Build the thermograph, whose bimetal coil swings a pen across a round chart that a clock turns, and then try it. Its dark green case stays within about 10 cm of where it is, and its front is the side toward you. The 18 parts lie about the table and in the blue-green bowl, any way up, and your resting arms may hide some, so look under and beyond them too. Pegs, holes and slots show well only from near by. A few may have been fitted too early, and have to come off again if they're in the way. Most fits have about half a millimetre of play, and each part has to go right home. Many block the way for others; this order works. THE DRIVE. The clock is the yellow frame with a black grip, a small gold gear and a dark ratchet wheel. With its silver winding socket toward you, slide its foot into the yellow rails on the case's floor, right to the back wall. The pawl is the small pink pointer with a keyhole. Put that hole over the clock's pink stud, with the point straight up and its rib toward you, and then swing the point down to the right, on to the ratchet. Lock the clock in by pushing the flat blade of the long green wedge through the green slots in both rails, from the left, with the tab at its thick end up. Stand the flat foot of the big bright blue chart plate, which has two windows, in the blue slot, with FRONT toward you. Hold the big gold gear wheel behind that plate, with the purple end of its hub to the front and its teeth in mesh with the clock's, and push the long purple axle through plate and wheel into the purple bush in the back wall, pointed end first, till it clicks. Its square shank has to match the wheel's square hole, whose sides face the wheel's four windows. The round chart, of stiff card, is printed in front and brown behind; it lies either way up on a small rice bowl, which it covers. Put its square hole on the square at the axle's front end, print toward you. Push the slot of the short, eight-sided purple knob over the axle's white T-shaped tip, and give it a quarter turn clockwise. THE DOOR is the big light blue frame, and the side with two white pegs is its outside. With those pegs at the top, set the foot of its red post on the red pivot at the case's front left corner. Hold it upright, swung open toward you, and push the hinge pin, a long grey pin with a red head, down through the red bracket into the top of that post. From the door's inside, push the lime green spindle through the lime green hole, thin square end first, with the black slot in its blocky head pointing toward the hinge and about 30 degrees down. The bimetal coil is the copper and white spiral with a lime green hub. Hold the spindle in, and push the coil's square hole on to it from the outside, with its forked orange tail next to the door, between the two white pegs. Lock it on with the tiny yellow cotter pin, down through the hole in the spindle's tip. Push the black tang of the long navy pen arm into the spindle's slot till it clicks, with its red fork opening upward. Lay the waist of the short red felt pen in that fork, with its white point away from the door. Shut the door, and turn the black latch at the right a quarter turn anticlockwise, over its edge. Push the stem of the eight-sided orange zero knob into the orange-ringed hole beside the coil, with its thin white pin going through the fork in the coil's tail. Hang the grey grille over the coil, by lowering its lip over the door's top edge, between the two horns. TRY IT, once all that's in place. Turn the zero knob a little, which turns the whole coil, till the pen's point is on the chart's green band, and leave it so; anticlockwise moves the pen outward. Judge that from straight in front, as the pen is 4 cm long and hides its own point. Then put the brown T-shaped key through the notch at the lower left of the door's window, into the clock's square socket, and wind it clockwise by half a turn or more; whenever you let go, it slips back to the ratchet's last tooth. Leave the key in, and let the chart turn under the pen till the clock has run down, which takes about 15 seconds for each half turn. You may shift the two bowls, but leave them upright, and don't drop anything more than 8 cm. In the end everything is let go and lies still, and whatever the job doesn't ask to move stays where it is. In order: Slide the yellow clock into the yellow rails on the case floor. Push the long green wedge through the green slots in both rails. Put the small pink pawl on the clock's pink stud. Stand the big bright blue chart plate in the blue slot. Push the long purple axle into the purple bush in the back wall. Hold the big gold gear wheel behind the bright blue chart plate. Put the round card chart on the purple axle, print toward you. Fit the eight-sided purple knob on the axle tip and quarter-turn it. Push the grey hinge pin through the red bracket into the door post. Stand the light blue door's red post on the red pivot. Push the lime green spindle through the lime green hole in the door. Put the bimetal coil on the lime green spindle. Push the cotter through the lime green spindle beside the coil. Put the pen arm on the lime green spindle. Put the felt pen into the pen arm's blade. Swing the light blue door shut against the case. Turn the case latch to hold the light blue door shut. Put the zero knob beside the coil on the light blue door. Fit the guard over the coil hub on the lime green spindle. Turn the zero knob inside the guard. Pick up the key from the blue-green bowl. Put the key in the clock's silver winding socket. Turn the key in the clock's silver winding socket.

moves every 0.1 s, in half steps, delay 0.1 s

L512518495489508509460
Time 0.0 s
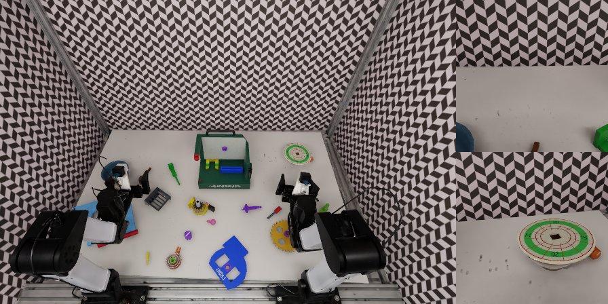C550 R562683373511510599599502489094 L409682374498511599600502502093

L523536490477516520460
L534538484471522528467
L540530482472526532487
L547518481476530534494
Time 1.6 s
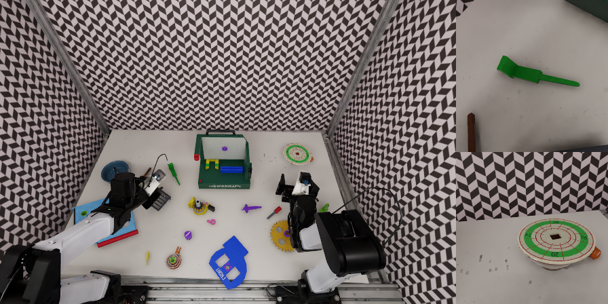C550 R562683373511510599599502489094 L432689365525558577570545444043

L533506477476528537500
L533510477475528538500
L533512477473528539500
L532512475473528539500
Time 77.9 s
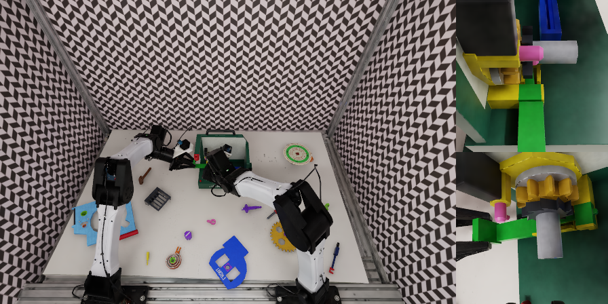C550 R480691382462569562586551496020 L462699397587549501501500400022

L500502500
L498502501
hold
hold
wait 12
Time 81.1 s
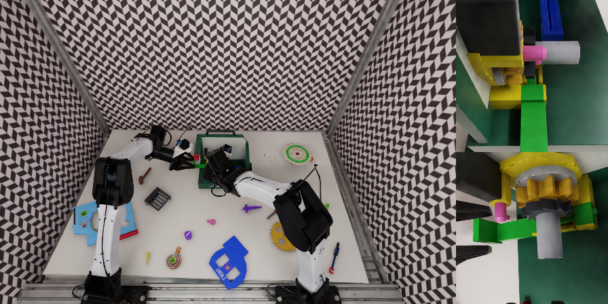C550 R480691382462569562586551496020 L462699397588548501501500400033

hold
hold
R524488488495498494500 L486492483494504500500
R549478474491498487500 L473486468489506499500
R559472470491498484500 L470482465489508499500
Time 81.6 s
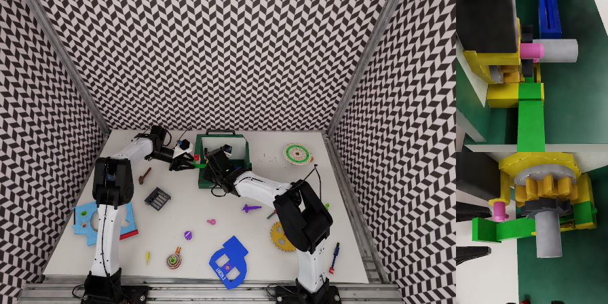C550 R480691381463570561587550496020 L462699396587549500500499400033

R566446469495496485500 L450470485493502501500
R576436471498498489500 L431464496490496501500
R580440470497498487500 L419462504491492502500
R599438470497498484500 L410456506492482507504
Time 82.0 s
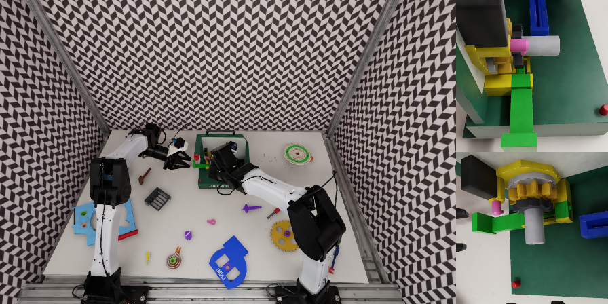C550 R487682379465572560588547496020 L456694396587550500500499400033

R614440467496496480500 L409452499489474512500
R617450470494498478500 L437452476485470516500
R613462471492496478500 L461434457483470517500
R593478470490496479500 L483426456490474516500
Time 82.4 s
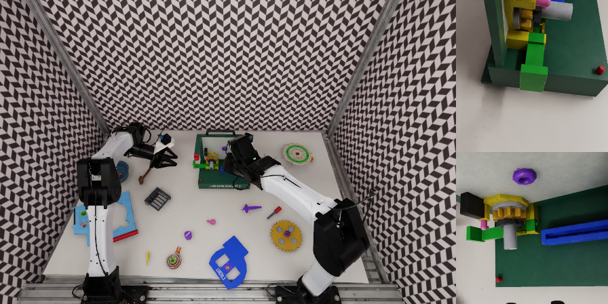C550 R502671377470572562590542495020 L443692394584555506513490401036

R588478477491496481500 L492430467493472517500
R586464481497498484500 L494446468492470515500
R582452485500498487500 L496458471490470516500
R583442489502500490500 L501456467490464516500
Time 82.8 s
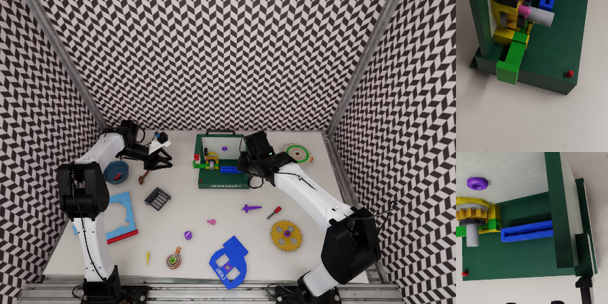C550 R515668376476577560593535492020 L441684386578562512527485405036

R582440490503500492500 L508450464493456519500
R569452491503500492500 L521452450494450518500
R553464488502500493500 L531450450497448518500
R531476487 L522460476500458513500
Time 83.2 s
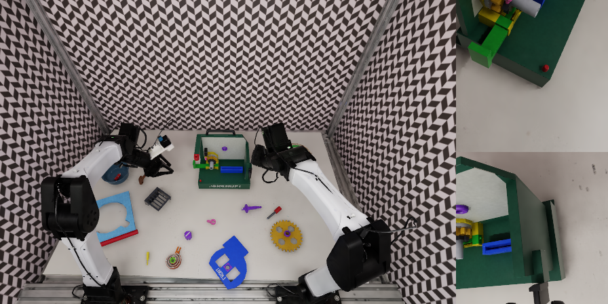C550 R526661377481576562594532490020 L445680375568571519545480413036

R518484487 L520472480502458511500
R514486488 L523484475499456511500
R512484490 L521488466498458513500
R512484490 L531474463502458511500
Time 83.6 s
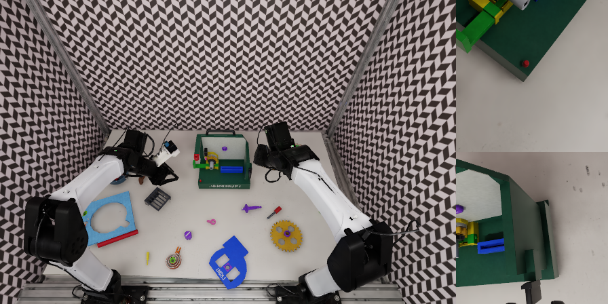C550 R528660377481576562595531491020 L451679366559577526561480423036

R512484490 L530468464505454512500
R511484491 L522476468504456510500
R506488495 L522476465504454510500
R503496497 L521478463503450513500
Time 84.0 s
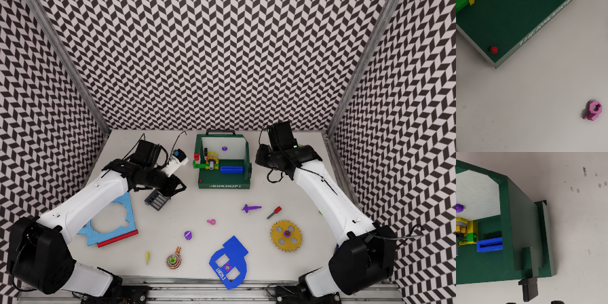C550 R529658376481576562595531491020 L458677356549581532572483433036

R500502500 L518480466505452512500
R500504500 L523478459504456510500
L521480458501456510500
L523482451499456511500
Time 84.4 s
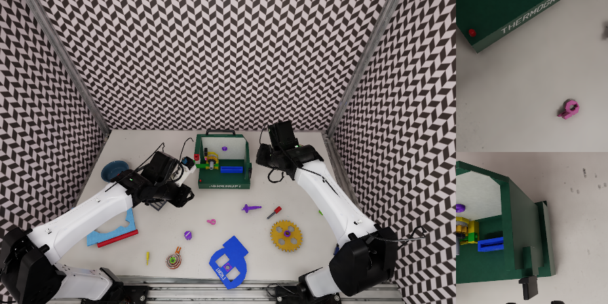C550 R529658375481576562595531492020 L466676347538585537583487445036

L512482468501466507500
L516476476502470506500
L526472478500472506500
L540472470498476507500
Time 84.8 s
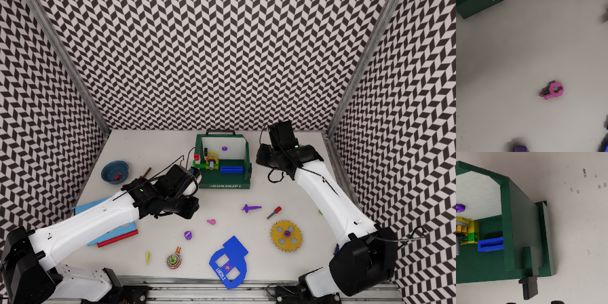C550 R529658375481576562595531492020 L471677337528588537589490456036

L539492477487474509500
L522510489478470514500
L507522505470466518500
L501526510468464518500
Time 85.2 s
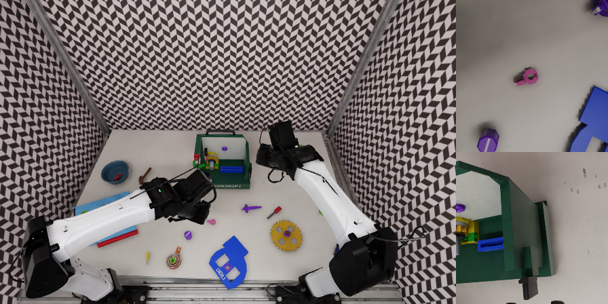C550 R529658375481576562595531492020 L479677332521593530593491464036

L500528518468466518500
L500526521471470515500
L499516520479478510500
L495514512481480509500
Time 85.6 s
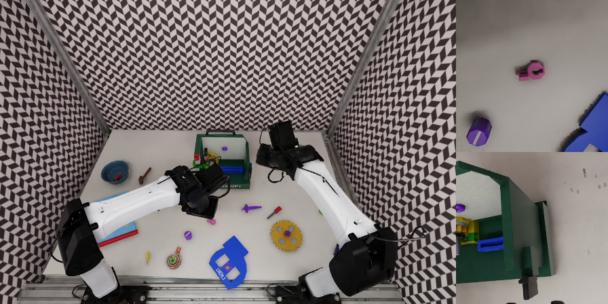C550 R529658375481576562595531492020 L481683335509598517598495479036

L495510510481482509500
L498510513481482509500
L496512511482484507500
L494510508485488507500
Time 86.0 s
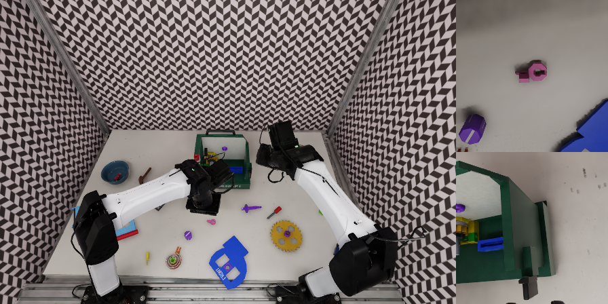C550 R529658375481576562595531492020 L482686337505600507599496488036

L495506510488488508500
L498504513490490506500
L498504513491490505500
L494502511495492504500
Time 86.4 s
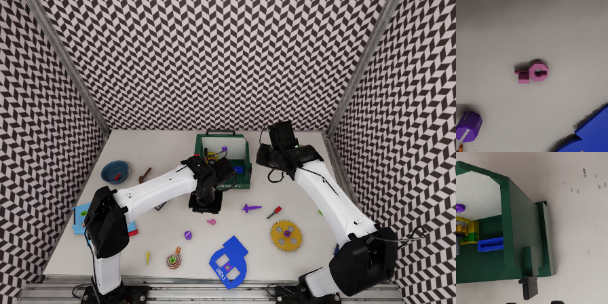C550 R529658375481576562595531492020 L483688338502600501600498492036

L492498507498494504500
L492494507
L492494507
L494494508
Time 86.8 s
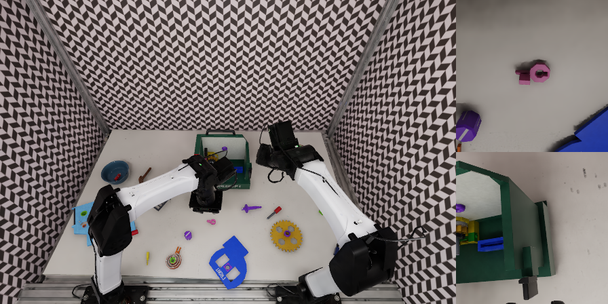C550 R529658375481576562595531492020 L482689338502600499600498494036

L494494508
L494496508
L494500505
L495502504
